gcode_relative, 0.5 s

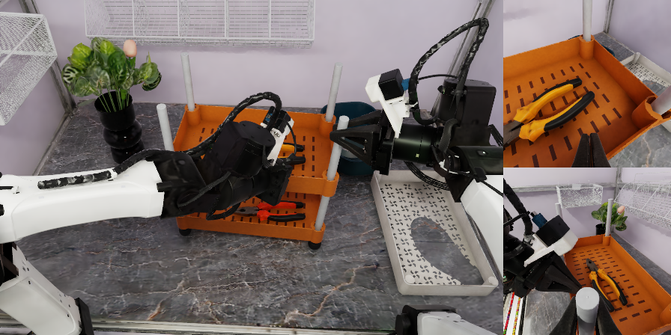R 243 -153 341, 39 91 -16, 92 -40 -4, 15. L 250 -61 252, 71 -53 -47, -60 -80 1, 0. Camera -249 -4 768, 69 -1 -72, 0 -100 1

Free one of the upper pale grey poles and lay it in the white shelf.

T1 G91 G1 X-4.2 Y1.1 Z13.1 A0.3 B-2.2 C0.8 S0.0
T2 G91 G1 X3.1 Y-4.1 Z19.6 A0.0 B-0.7 C0.0 S0.0
